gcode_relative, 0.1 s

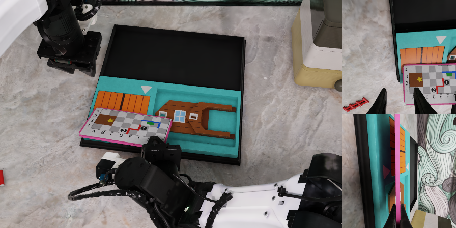R 285 30 79, 87 20 -45, 47 -7 88, 4. L 406 175 155, 9 -2 -100, -17 -98 1, 36. Camera -24 -11 731, 50 1 -87, 1 -100 -1

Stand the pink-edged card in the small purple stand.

T1 G91 G1 X0.0 Y0.0 Z0.0 A0.0 B0.0 C0.0 S0.0
T2 G91 G1 X-4.1 Y0.0 Z-1.7 A-1.0 B-1.4 C-1.2 S35.0
